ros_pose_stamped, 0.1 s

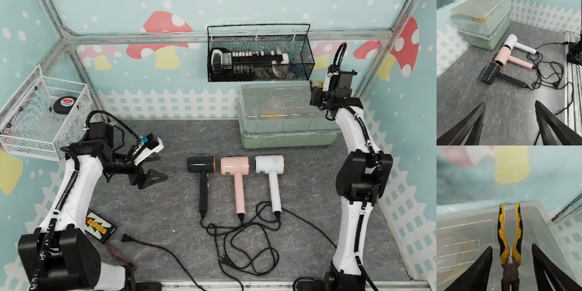R 654 -368 235, 84 -8 -54, -11 -99 -3, 56. L 309 213 245, 29 -74 -61, -92 -38 1, 76. Camera -121 32 893, 62 0 -78, 0 -100 0
right_pose: {position: {x: 0.6538, y: -0.3682, z: 0.2346}, orientation: {x: 0.874, y: -0.056, z: 0.482, w: 0.013}}
right_gripper: {position: 0.0562}
left_pose: {position: {x: 0.3086, y: 0.2126, z: 0.2448}, orientation: {x: 0.747, y: -0.496, z: 0.364, w: 0.252}}
left_gripper: {position: 0.0757}

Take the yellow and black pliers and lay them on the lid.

right_pose: {position: {x: 0.6554, y: -0.3768, z: 0.2167}, orientation: {x: 0.881, y: -0.073, z: 0.467, w: 0.038}}
right_gripper: {position: 0.0573}
left_pose: {position: {x: 0.3085, y: 0.2126, z: 0.2447}, orientation: {x: 0.747, y: -0.496, z: 0.364, w: 0.252}}
left_gripper: {position: 0.0759}
